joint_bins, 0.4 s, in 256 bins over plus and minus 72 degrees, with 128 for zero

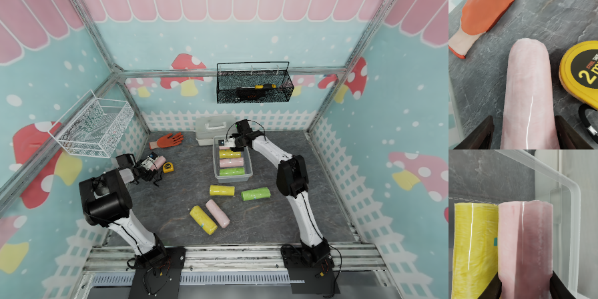R joints 26 142 126 -36 -12 -73, 551 -2 85, 47 44 -77, 83 8 55, 39. L joints 28 109 59 -3 25 59, 422 453 30, 67 -12 -73, -49 -81 -32, 64. Camera -53 41 797, 62 0 -78, 0 -100 0

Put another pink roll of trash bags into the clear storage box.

128 128 127 129 129 128 142 128 131 126 133 128 128 177
